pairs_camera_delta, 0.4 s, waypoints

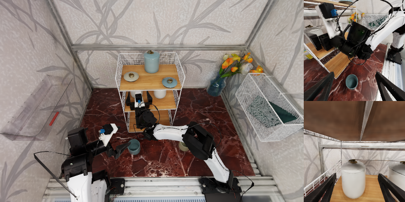R -76 -46 768, -14 -92 37, 99 -11 10, 94. L -135 162 637, 78 -26 58, 59 63 -51, 94. Camera 880, 1 -63 -77

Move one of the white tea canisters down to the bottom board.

R: position x=-13 y=-19 z=+16 rotation rx=+0.0 ry=+0.2 rz=-0.3 grip=+1 | L: position x=+0 y=+0 z=+0 rotation rx=-0.1 ry=+0.1 rz=+0.0 grip=+1
